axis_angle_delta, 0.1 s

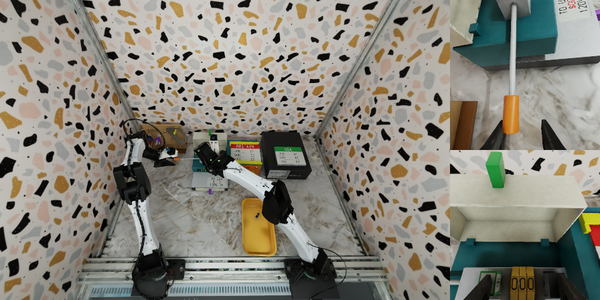R 479 93 161, 81 -2 -58, -2 -100 0, 68. L 478 313 95, 14 -71 -69, -98 0 -20, 36. Camera -100 59 905, 63 -2 -78, -1 -100 2

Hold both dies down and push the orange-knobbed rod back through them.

right position: -0.2 0.2 -0.5; rotation: 0.14 -0.94 -0.30 0.7
left position: 1.0 -1.1 0.7; rotation: 0.13 -0.99 0.00 3.8; gripper: 3.6
